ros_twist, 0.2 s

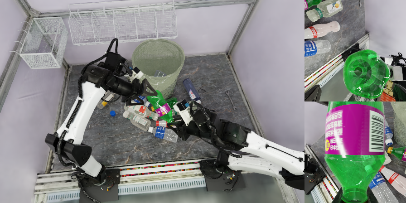R 156 -58 257, 46 73 -51, 66 -67 -35, 29. L 245 34 330, -14 -79 -59, -10 -59 80, 92. Camera -110 32 940, 48 -2 -87, -9 -100 -2

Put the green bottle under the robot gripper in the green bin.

right_twist: {linear: {x: 0.000, y: 0.000, z: 0.000}, angular: {x: 0.00, y: 0.00, z: 0.00}}
right_gripper: {position: 0.000}
left_twist: {linear: {x: -0.020, y: -0.081, z: -0.040}, angular: {x: 0.03, y: -0.03, z: -0.01}}
left_gripper: {position: 0.092}
